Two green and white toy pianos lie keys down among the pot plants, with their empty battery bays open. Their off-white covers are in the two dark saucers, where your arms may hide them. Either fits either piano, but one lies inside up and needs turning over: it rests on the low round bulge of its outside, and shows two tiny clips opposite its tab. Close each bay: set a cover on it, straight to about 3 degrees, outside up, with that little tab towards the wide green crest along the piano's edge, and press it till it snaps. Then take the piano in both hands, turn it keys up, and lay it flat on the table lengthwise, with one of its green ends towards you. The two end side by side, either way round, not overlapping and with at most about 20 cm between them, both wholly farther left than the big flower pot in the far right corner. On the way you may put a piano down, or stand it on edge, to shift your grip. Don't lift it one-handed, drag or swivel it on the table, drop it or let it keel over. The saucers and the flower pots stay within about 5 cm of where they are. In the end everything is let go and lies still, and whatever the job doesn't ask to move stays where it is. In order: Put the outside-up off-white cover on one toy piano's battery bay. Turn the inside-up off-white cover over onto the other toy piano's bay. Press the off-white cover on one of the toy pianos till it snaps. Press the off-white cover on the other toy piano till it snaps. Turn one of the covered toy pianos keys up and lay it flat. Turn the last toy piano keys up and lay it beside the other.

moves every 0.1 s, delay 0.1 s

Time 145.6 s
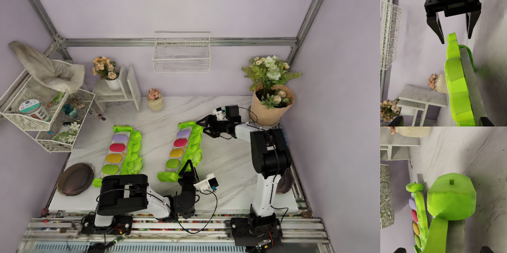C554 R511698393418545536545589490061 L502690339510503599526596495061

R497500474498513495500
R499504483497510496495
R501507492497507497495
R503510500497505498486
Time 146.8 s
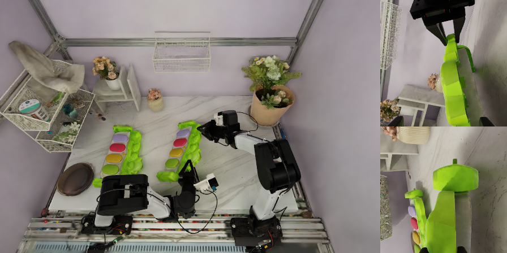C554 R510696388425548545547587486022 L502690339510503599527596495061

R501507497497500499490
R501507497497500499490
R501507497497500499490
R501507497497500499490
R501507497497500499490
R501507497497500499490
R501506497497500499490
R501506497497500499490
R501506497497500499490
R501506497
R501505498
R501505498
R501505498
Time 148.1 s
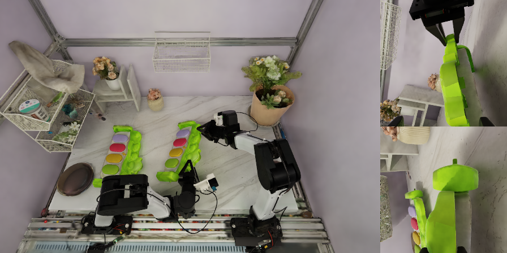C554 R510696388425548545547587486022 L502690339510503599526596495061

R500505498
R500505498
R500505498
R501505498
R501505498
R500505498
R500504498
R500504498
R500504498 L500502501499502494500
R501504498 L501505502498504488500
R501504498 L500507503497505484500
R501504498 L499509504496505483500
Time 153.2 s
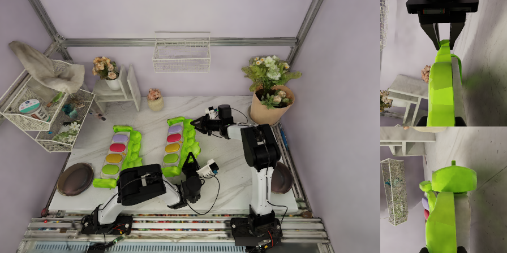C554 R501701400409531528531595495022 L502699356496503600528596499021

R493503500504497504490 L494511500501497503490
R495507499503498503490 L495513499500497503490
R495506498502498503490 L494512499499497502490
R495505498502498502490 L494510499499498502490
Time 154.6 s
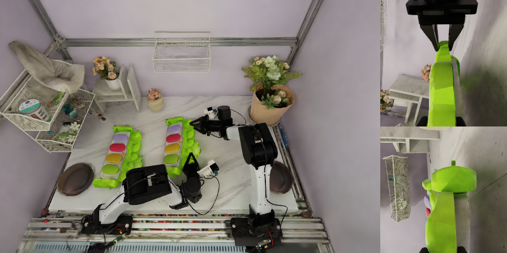C554 R500702400408528527529596497022 L502702356495501600527596500021

R496503497 L494506499499498502490
R496503498 L495506499499498502490
R496503498 L495505499499498502490
R496502498 L495505499499498502490
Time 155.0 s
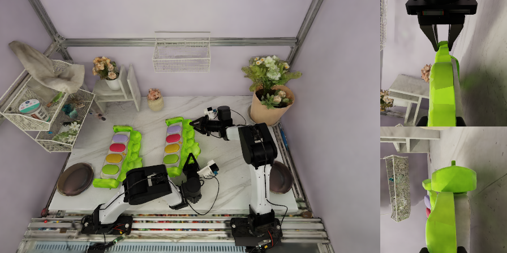C554 R500703400408528527528596498022 L502702356496501600527596500021

R497502498 L495504499499498502490
R497502498 L496504499499498502490
R497502498 L496504499499498502490
R498502498 L496503500499498502490
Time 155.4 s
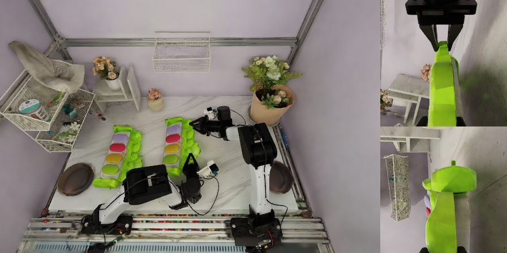C554 R500703400408528526528596498022 L502702356496502600527596500021

R498502498 L496503500499498503490
R498502498 L497503500499498503490
R498502498 L497503500499498503490
R498502498 L496503500499498503490
R498502498 L497503500499498503490
R498502498 L497503500499498503490
R498502498 L497503500499498503490
R499502498 L496503500499498503490
R498501498 L496503500499498503490
R498501498 L498501500500499501527
R499501498 L500500500500500500527
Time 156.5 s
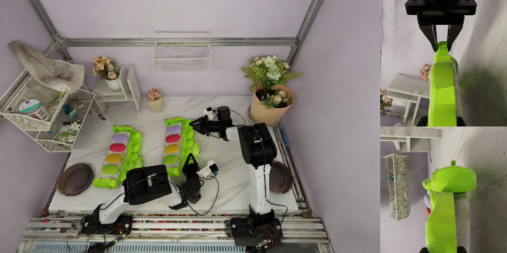C554 R500703400407527526528596499022 L501703356495502600528596499024

R499501499 L503496500500501501533
L510485501502503499515
L514482497502505499508
L518480493502506499500
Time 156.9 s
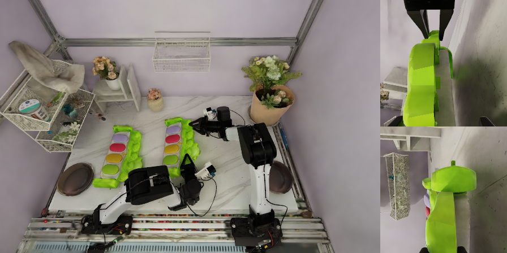C554 R499703400407527526528596500022 L498707355492504600527596499060

L525478485502509499500
L531476477502510500500
L537474470502513499500
L539471467502514499500
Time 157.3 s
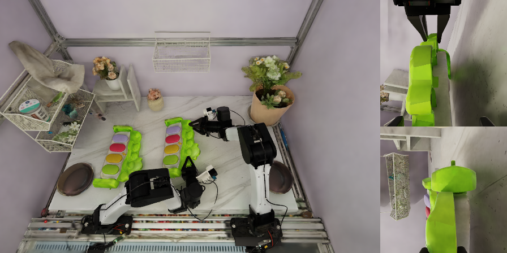C554 R499703400407527526528596500022 L501708351495504600526597498061

L538469471502513498500
L537466475503511497500
L531466485503508496500
L525467492503506496500
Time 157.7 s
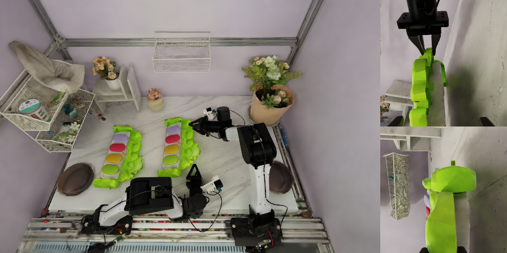C554 R499703400407527526528596500022 L509707341505504600525597495061

L519470497502505497500
L517471498502505497500
L517471498502505497500
L518470498502505496500
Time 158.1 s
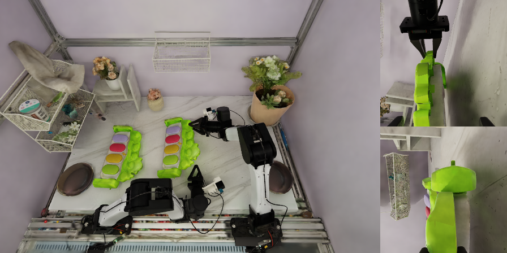C554 R499703400407527526528596500022 L509707341504504600524597495061

L516472498502505497500
L513476498502505498500
L508486499502504500500
L504496499501502503500
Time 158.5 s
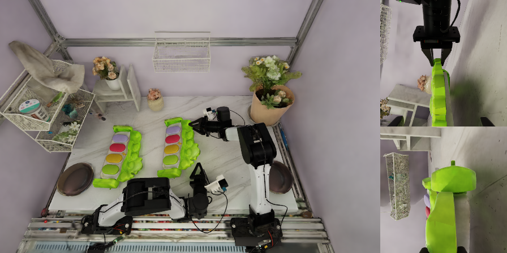C554 R499703400407527526528596500022 L513700341507502600530595496061

L502501500500501503500
L501502500
L500502500
L500502500
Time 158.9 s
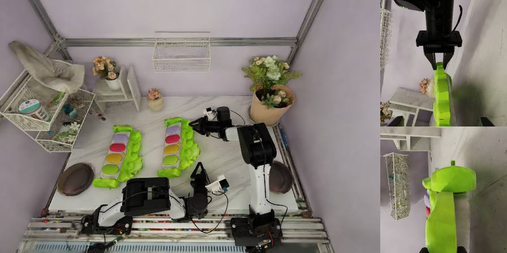C554 R499703400407527526528596499022 L513699341509502600528596496061

hold
hold
hold
hold
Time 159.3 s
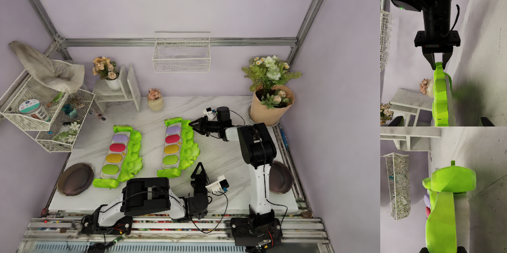C554 R499703400407527526528596499022 L513700341509502600526596496061

hold
hold
hold
R501501500500500500514
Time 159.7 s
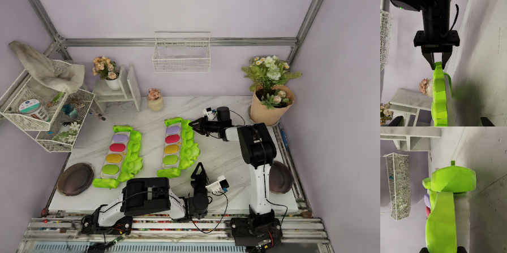C554 R499703400407527526528596499022 L513700341509502600526596496061

hold
R500503502503500497518
R497474515520497499508
R496465522525497499518
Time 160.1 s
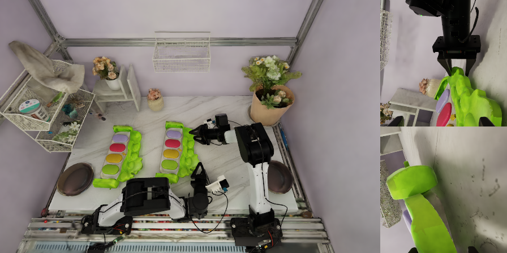C554 R501718393410540519534590472042 L513700341509502600527596496061

R497465526528497499515
R497471525527497498512
R498478524526498496505
R499481524525499495500
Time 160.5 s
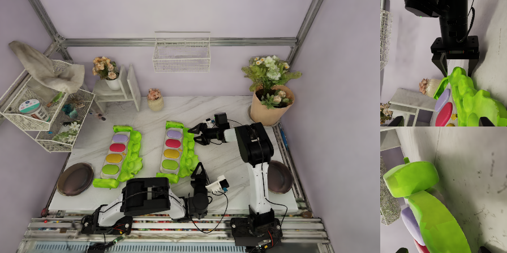C554 R500716393410539517535590475059 L513700341509502600527596496061

R499484524525500495500
R500486524524501495500
R500488525524501495500
R500491525523501494500
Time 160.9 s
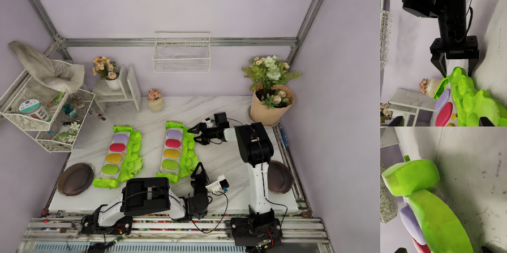C554 R500716393410540516536590477060 L513700341509502600527596496061

R500493525522501493500
R500493525522502494500
R500493525522502494500
R500493525523502495500
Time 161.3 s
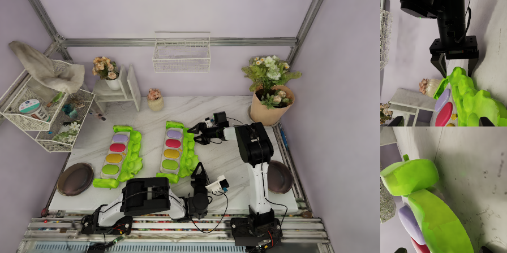C554 R500716393410541515538590477060 L513700341509502600527596496061

R500493525523502495500
R501493525522502495500
R500493525522502495500
R500492525522502495500
R500493525522503495500
R501493525522503495500
R501493525522503495500
R501493525522503495500
R500493525522503495500
R500492525522503495500
R500500500500500500500
hold
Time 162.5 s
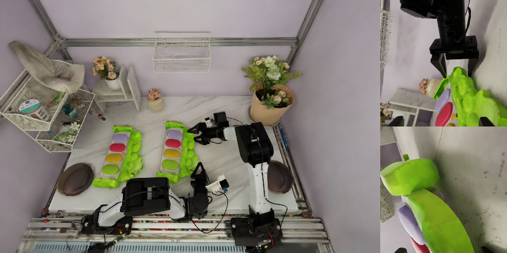C554 R500716393410542515538590477060 L513700341509502600527596496061

hold
R500500501504499499500
R500500501505499499500
R500500501505499499500
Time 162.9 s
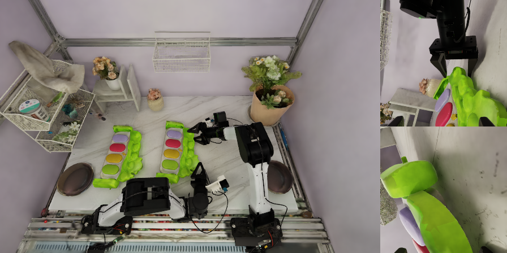C554 R500716393411542515537589474060 L513700341509502600527596496061

R503499501505499499500
R506499500505498499500
R511498500506498499500
R516497499505498499500
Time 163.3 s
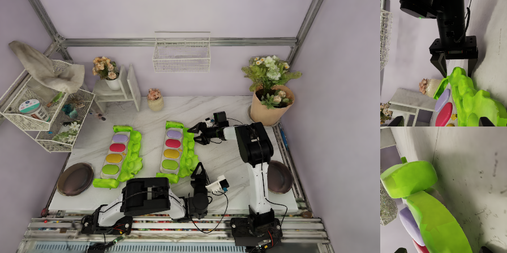C554 R500716393411542515537589473060 L513700341509502600527596496061

R523496499506499499500
R528495499506499499500
R532493500507499499500
R535490503509500499500
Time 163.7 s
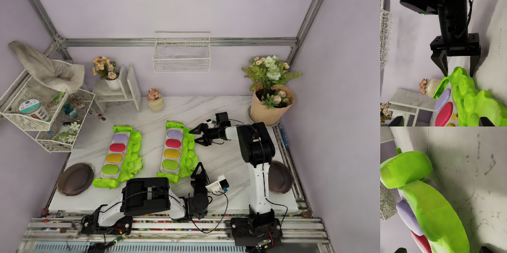C554 R502716390410541511537588471060 L513700341509502600527596496061

R535485505511500498500
R535481508513501497500
R533472511515501497500
R530463514518501497500
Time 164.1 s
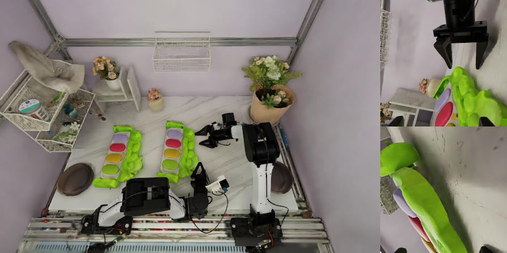C554 R511716386409542507536585462061 L513700341509502600527596496061

R525456517520500498500
R520450521524499499500
R513450525528498500500
R508449531531497501500
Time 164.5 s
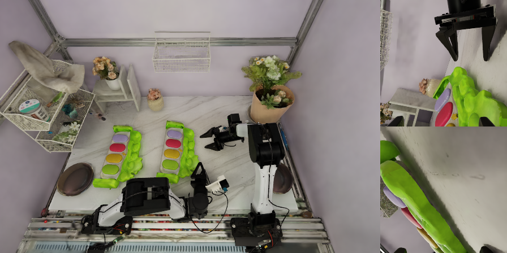C554 R517717382412547503540578451061 L513700341509502600527596496061

R505449535534497502500
R505449538535498503500
R505450539536498503500
R504449539536498504500
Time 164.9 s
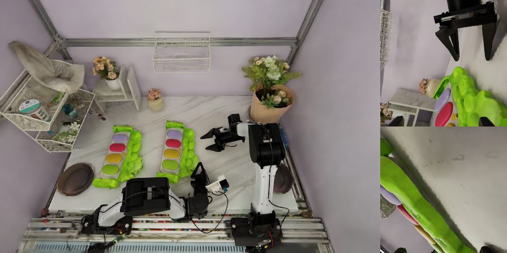C554 R517716381412548502541577451061 L513700341509502600527596496061

R503452537535498504500
R501462531530498503500
R499477521522497503500
R498489515514498502500
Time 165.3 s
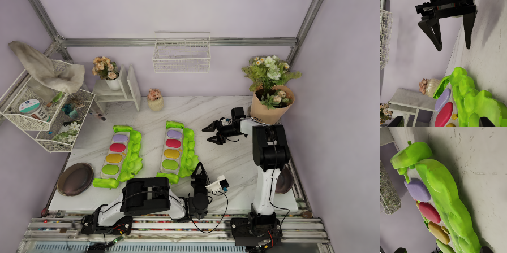C554 R519706387412545511540586467061 L513700341509502600527596496061

R498495511509499502500
R499498509507500501500
R499499507505500501500
R500501504
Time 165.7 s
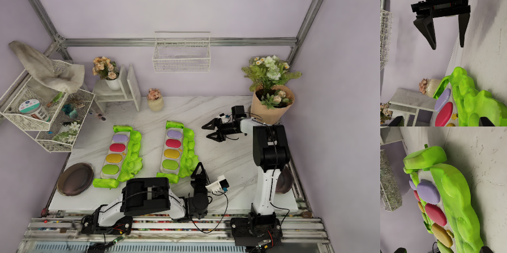C554 R518703390411542514539589477061 L513700341509502600527596496061

R500503501
R500504500
R500504499
R500505498
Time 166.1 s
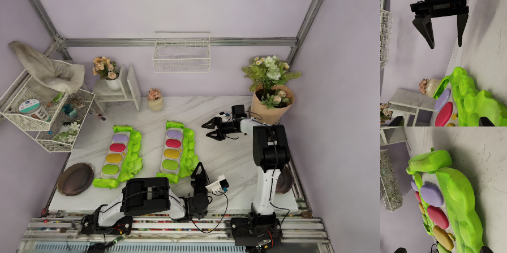C554 R518703391410541515538590479061 L513700341509502600527596496061

R500505498
R500505498
R500505498
R500505498
R500505498
R500504498
R500503499
hold
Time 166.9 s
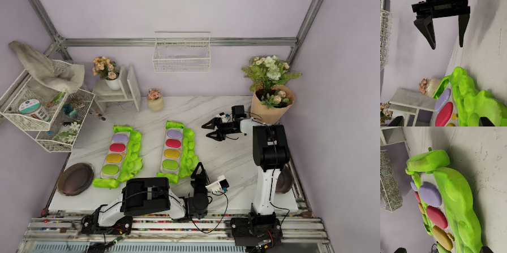C554 R518704391410542515538590478061 L513700341509502600527596496061

hold
hold
hold
hold
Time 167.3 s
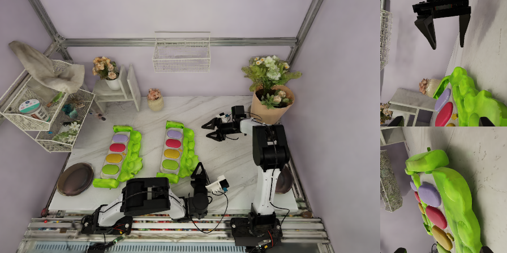C554 R518704391410542515538590478061 L513700341509502600527596496061

hold
hold
hold
hold
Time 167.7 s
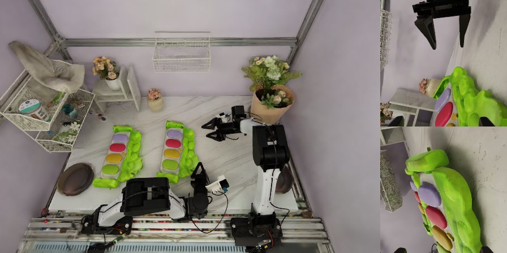C554 R518704391410542515538590478061 L513700341509502600527596496061

hold
hold
hold
hold
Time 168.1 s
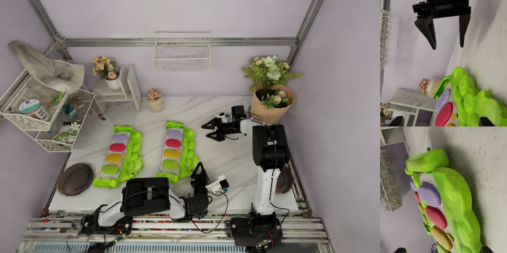C554 R518704391410542515538590478061 L513700341509502600527596496061

done
